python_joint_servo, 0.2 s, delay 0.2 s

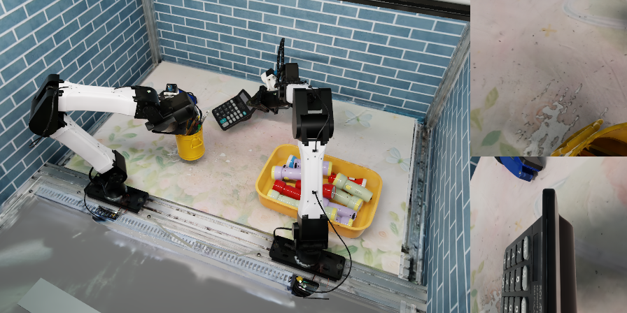R joints 24 127 96 -17 -46 18, 452 27 124, 13 85 -51, 48 -51 -71, 8. L joints -52 63 45 -51 -42 -60, 225 198 159, 70 20 -69, 27 -96 0, 9. Camera -590 -328 992, 65 26 -72, 37 -93 0
right.servo_j([0.413, 2.210, 1.670, -0.291, -0.802, 0.306])
right.gripper.move(0.008)
left.servo_j([-0.910, 1.092, 0.778, -0.885, -0.740, -1.051])
left.gripper.move(0.009)

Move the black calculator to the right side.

right.servo_j([0.365, 2.239, 1.760, -0.400, -0.793, 0.319])
right.gripper.move(0.000)
left.gripper.move(0.000)
